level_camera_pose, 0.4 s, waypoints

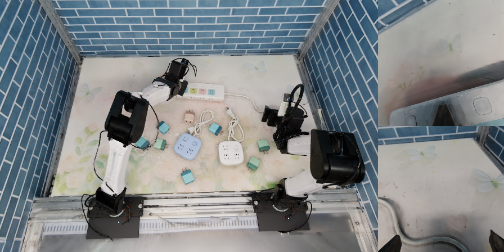R 393 835 517, 12 44 89, 99 -2 -12, 93. L -48 856 674, 5 71 70, 91 25 -33, 0. Camera 901, 1 89 46, 100 -1 0
R598709379512544589599498488093 L488714418505571570591525467000

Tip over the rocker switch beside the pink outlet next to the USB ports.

L487718418506574567591524466000
